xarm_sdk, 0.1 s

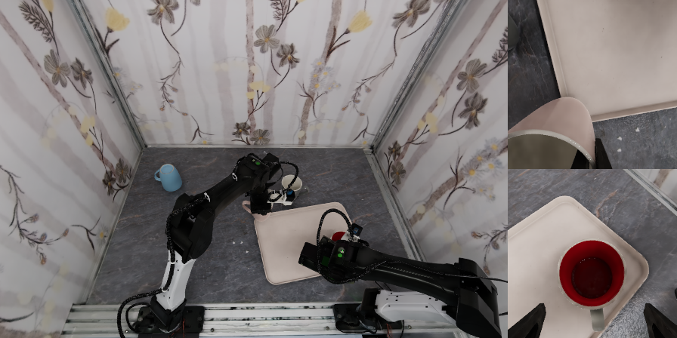R 172 -235 110, 57 -40 -72, -57 -82 1, 93. L 316 11 115, -5 -20 -98, -100 -2 6, 7. Camera -130 70 900, 63 -3 -77, -2 -100 2
right.set_servo_cartesian([171.9, -235.3, 110.0, 179.4, -44.3, -34.4])
right.set_gripper_position(846)
left.set_servo_cartesian([316.1, 10.9, 115.0, 176.6, -11.7, -88.0])
left.set_gripper_position(64)

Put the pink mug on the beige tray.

right.set_servo_cartesian([172.0, -235.7, 110.0, 179.4, -44.4, -34.5])
right.set_gripper_position(850)
left.set_servo_cartesian([287.8, -24.0, 141.6, 179.3, -15.1, -98.1])
left.set_gripper_position(5)
